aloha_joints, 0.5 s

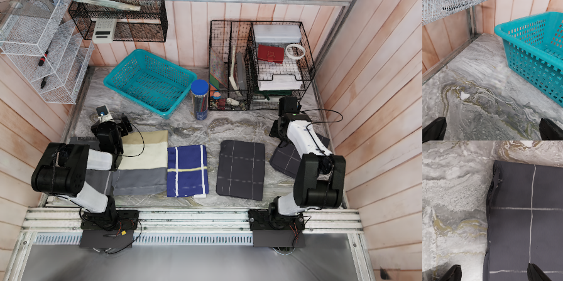R joints -2 85 54 -39 15 21, 316 -360 84, 32 -26 -91, -46 -88 9, 61. L joints -4 90 20 52 -23 -8, 381 343 94, 90 33 -30, 35 -94 1, 87. Camera -169 -47 950, 47 -1 -88, 0 -100 2
[-0.062, 1.575, 0.344, 0.915, -0.396, -0.143, 1.00, -0.041, 1.475, 0.946, -0.679, 0.255, 0.363, 0.70]

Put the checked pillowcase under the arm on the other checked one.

[-0.062, 1.575, 0.344, 0.915, -0.396, -0.143, 1.00, -0.050, 1.479, 0.971, -0.794, 0.236, 0.388, 0.69]
